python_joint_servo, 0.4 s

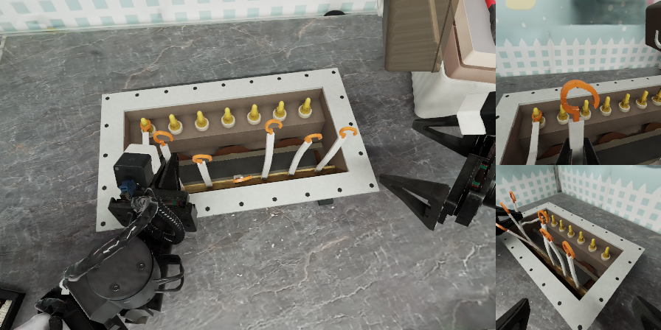R joints -4 50 30 -10 -48 -22, 268 -196 208, 62 70 -35, 74 -67 -1, 93. L joints -50 86 17 61 -39 -6, 307 114 152, 98 -16 -13, -16 -99 2, 10. Camera 102 23 565, 42 -5 -91, -9 -100 1
right.servo_j([-0.066, 0.866, 0.527, -0.183, -0.833, -0.388])
right.gripper.move(0.093)
left.servo_j([-0.870, 1.502, 0.298, 1.072, -0.683, -0.106])
left.gripper.move(0.010)

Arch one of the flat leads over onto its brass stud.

left.servo_j([-0.813, 1.375, 0.419, 0.541, -0.568, -0.257])
left.gripper.move(0.000)
